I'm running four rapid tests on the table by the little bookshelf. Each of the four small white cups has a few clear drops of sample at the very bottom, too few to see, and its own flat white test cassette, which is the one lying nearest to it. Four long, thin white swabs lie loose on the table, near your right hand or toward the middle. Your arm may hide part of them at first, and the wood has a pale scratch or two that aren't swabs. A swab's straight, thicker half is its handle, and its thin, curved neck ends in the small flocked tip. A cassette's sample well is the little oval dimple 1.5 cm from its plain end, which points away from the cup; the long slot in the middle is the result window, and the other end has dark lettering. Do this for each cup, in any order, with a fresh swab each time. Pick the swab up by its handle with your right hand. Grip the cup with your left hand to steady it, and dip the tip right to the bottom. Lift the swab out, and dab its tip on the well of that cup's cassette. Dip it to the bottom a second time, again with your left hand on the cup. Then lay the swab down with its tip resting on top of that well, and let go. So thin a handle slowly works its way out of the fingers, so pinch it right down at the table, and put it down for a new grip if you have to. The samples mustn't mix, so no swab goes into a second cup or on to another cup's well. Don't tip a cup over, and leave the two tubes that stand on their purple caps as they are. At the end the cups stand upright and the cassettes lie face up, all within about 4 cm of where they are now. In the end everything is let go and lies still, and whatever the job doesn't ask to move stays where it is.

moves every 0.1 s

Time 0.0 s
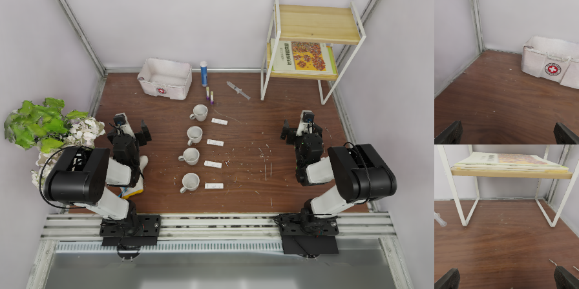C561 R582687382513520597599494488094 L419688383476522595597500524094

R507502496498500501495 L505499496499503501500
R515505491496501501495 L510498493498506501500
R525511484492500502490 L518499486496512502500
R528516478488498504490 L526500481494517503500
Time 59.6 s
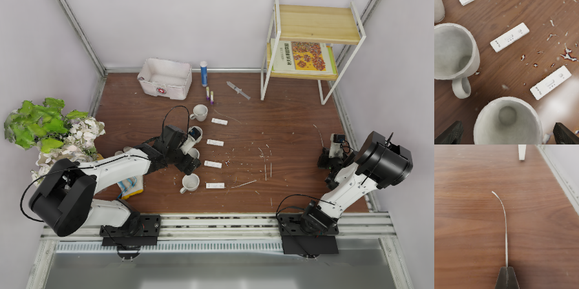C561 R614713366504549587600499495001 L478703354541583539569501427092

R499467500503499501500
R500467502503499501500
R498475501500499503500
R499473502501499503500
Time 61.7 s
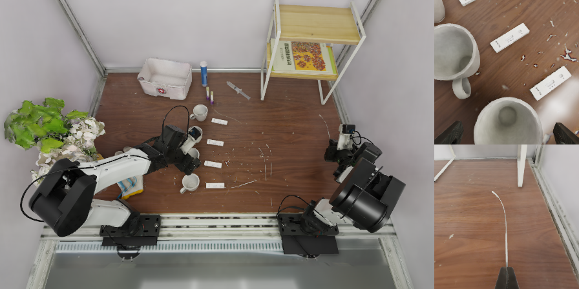C561 R614696366503546589600499496001 L478703355541582539569501427092

R501499501
hold
R500502499
R500503499
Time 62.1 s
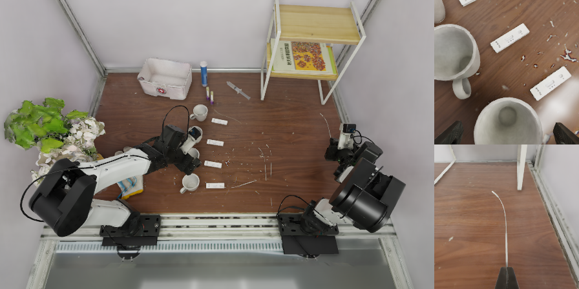C561 R614695367504545589600499497001 L478702355541582539569501427092

R500503499
R500503499
R500503499
R500503499
R499503499
R499503499
R495501499500499499500 L500500499500500500495
R491498499500497497500 L500500500500500500495
R481494498502493492500 L499500500500500500490
R473490496503489488500 L499500500500500500490
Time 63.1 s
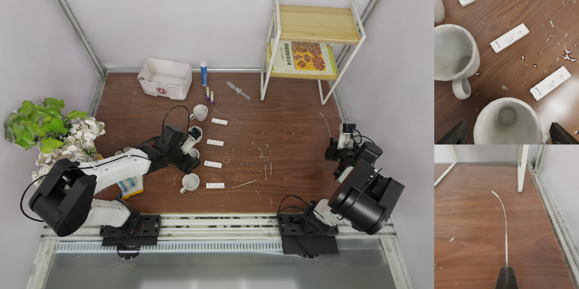C561 R613694367503543590600496499001 L478702355541582539569501427083

R462488495503486484500 L499500500500500500490
R458490493502484482500 L499500500500500500490
R456492492501484481500 L499500500500500500490
R459496491499485481500 L499500500500500500490
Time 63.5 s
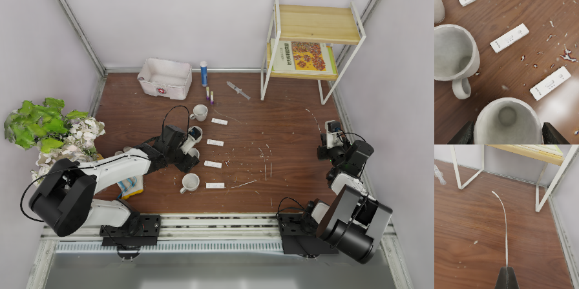C561 R600686367494537593596478515001 L478702355541582539569501427067

R460499490499485480500 L499500500500500500490
R462501489498486480500 L500499499500500500490
R462503488498486479500 L500499499500500500494
R463503489499487479500 L500499499500500500495
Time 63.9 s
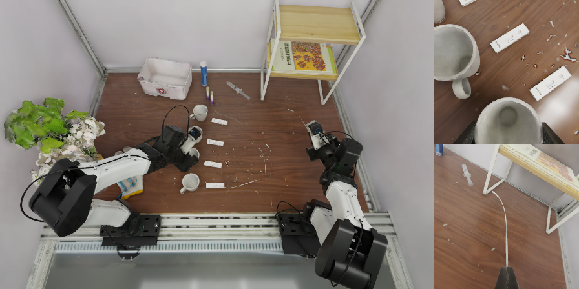C561 R586681365484535592586458531001 L478702355541582539569501427062

R464502489500487478500 L499499500500500500495
R465500489501487478500 L499499500500500500505
R465499489502488477500 L500499500
R465496489503488476500
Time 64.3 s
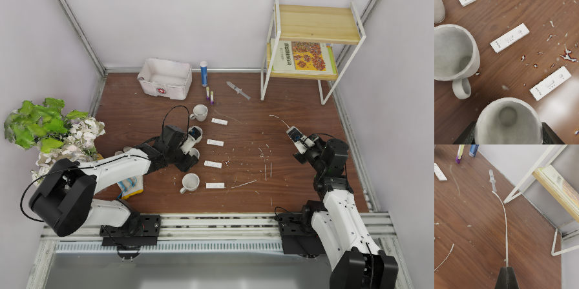C561 R571679362473536589568442544001 L478702355541582539569501427062

R466493490504489476500
R468490491506490476500
R469490491507491476500
R470489491507491476500
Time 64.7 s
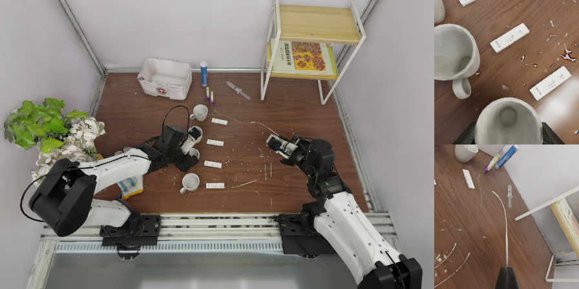C561 R556676358464538585545427551001 L478702354541583539569501427062

R485490495506496482500
R485488496507496483500
R480490494507494482500
R480492494505494485500
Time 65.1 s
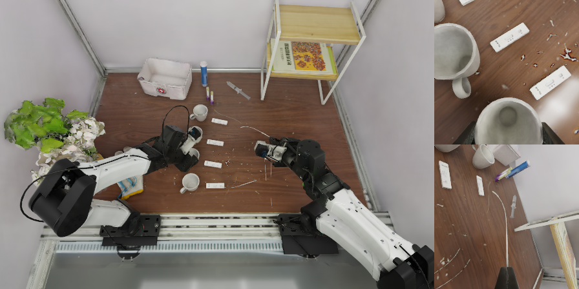C561 R547674355460539583527419552001 L478702354541583539569501427062

R477490493506492485500
R476488492507492484500
R479489493507493486500
R476489490507491485500
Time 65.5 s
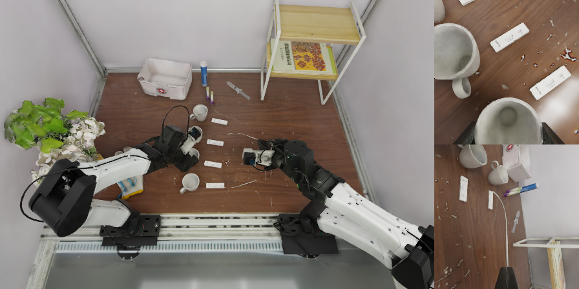C561 R538672352455542579510414551001 L478702354541583539569501427062

R476489490508492484500
R480490491507493486500
R477490490507492485500
R477491489507492483500
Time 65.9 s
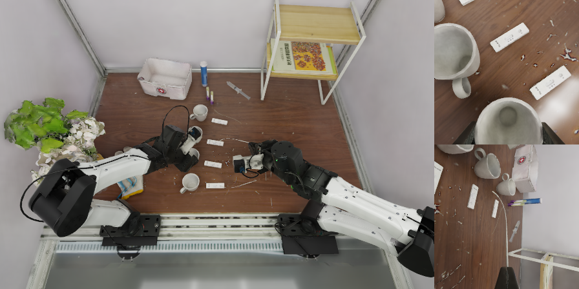C561 R529670348452546575491413548001 L478702354541583539569501427062

R480490490507493486500
R476489490506492487500
R475493490506493486500
R472492489506492486500
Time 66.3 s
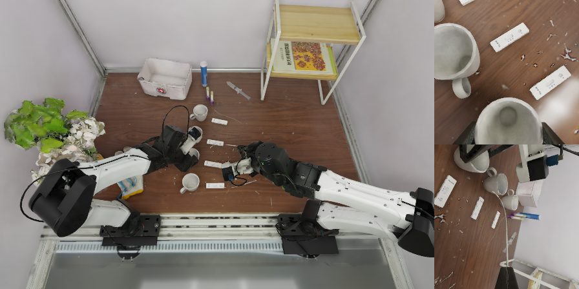C561 R518669344450550570474414543001 L478702354541583539569501427062

R470492494505493487500
R472493501504494487500
R472498507503496489500
R476502508502497491500
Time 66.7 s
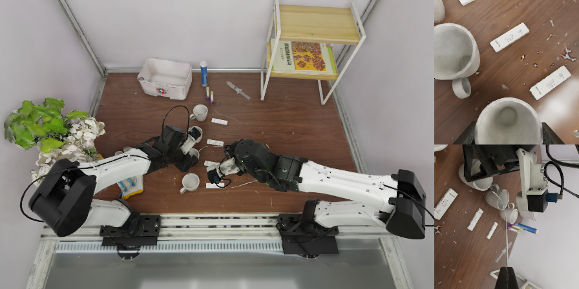C561 R508668345451556567461417541001 L478702354541583539569501427062

R481506507501499493500
R484503506501499495500
R486500506502499497500
R489498504
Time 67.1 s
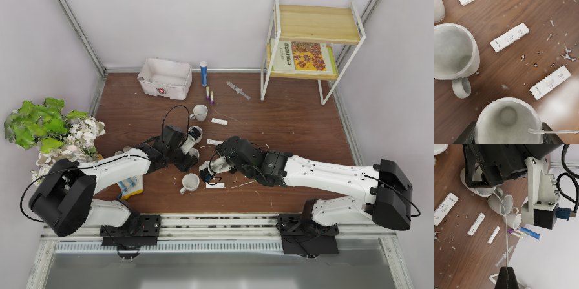C561 R503672347454560566456420542001 L478702354541583539569501427062

R490498503502499498500
R490497502
R489496502502499499500
R490497501
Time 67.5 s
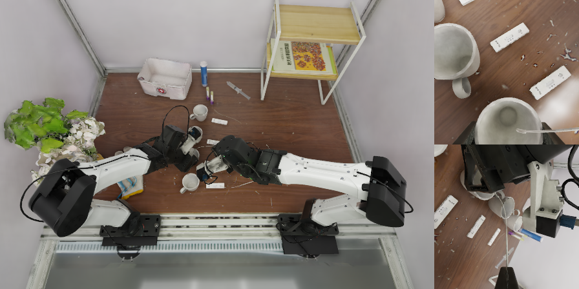C561 R501673348455561565455422542001 L478702354541583539569501427062

R489498500502498498500
R491497499
R494496499
R496495498
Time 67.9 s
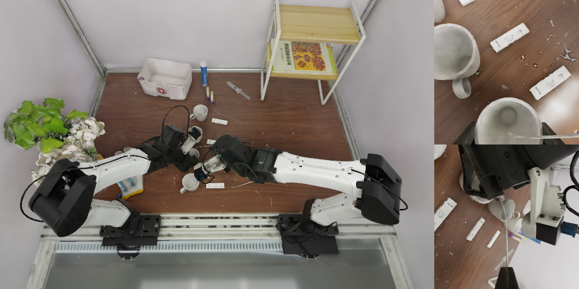C561 R499673348455562565454422542001 L478702354541583539569501427062

R497495498
R497495498
R497495498
R498496499
R499497500
hold
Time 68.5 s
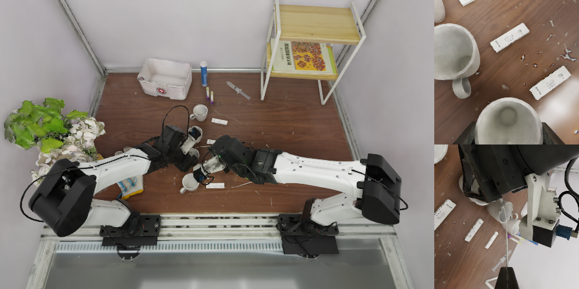C561 R498673348454561565452422540001 L478702354541583539569501427062

hold
hold
R500505501499500499500
R499511502498500497500
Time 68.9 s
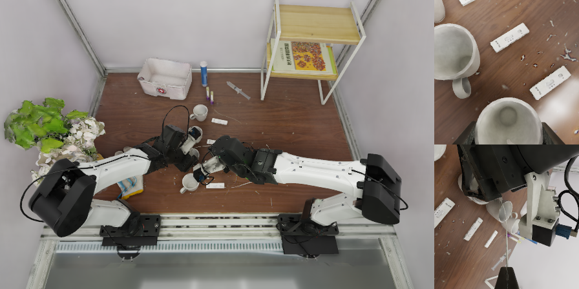C561 R498673348455561565452422540001 L478702354541583539569501427062

R495519503497499494500
R493525504496498491500
R492527504496497490500
R494524503496497490500
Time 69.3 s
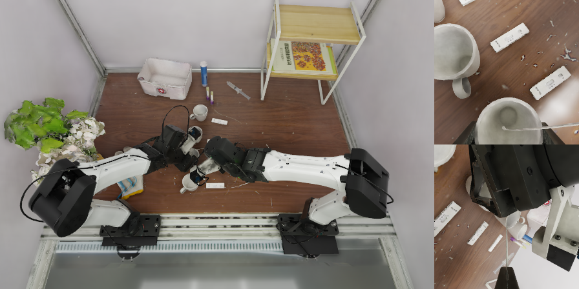C561 R495679349459566563446427541001 L478702354541583539569501427062

R497520502496497492500
R498517502497497493500
R499516501497497494500
R499516501497498495500
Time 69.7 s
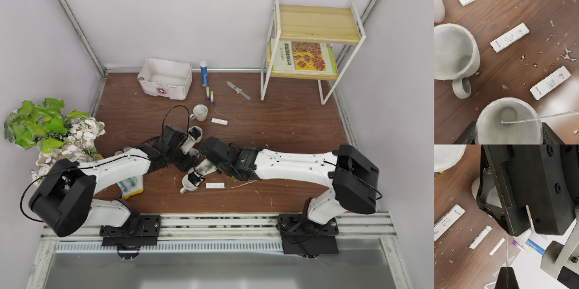C561 R493683350462569562440431540001 L478702354541583539569501427062

R500515501496498495500
R499514501496498496500
R499513501497498496500
R500514501497499496500
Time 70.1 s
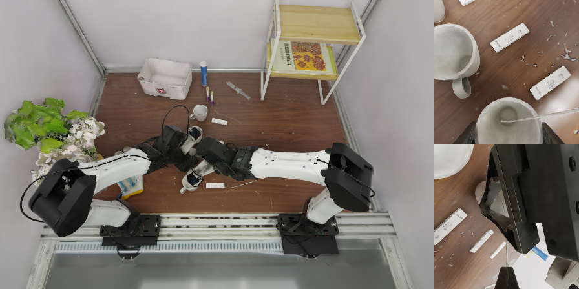C561 R492686350463571560438433540001 L478702354541583539569501427062

R502511501497499496500
R502508500497499497500
R503506500497499498500
R504507499497500498500
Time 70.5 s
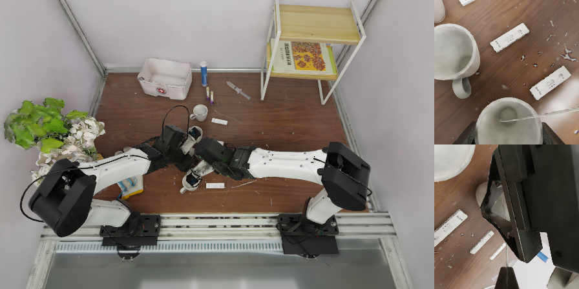C561 R492686350463571560437434540001 L478702354541583539569501427062

R504508499497500498500
R504508499497500498500
R504507500497500498500
R504506500
R503504500
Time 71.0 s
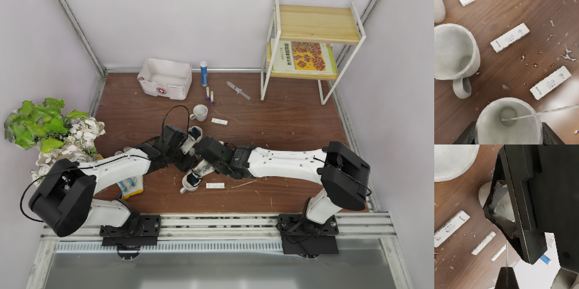C561 R492687350463572559436435541001 L478702354540583539569501427062

R503504499
R503504499
R503504499
R503504499
R503504499
R502504499
R502504499
R502504499
R502504499
R502503499
R502503499
R502503499
R501502499
R501502499
R501502499
R501502499
R501502499
R501502500
R501502500
R501502499
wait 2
R504494498501501502500
R506487496502501504500
R512474494503503509500
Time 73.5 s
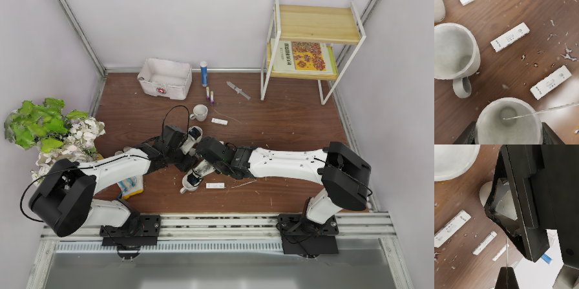C561 R493687350464572559437434542001 L478702354540583539569501427062

R516461493505505514500
R520445494507506519500
R521434495508507523500 L498501499
R523439496509506522500 L498502498
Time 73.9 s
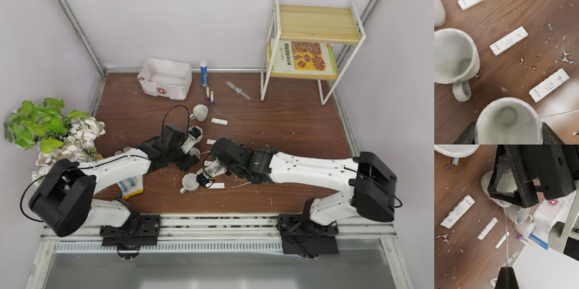C561 R502678346459567562445428542001 L479702355542582540568500427062

R525447497508506520500 L498502498
R528469498506506515500 L498503497
R531486498505506511500 L498503498
R530495499504505509500 L498503497
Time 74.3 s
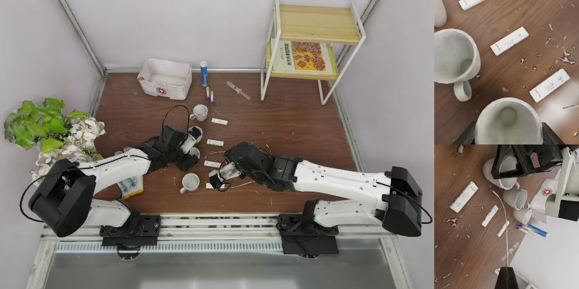C561 R513676343457564564451424542001 L479702355541582540569501427062

R519489502505505510500 L498503497
R509486504505504510500 L498503497
R502487505505503509500 L498503498
R502489506504503509500 L499502498
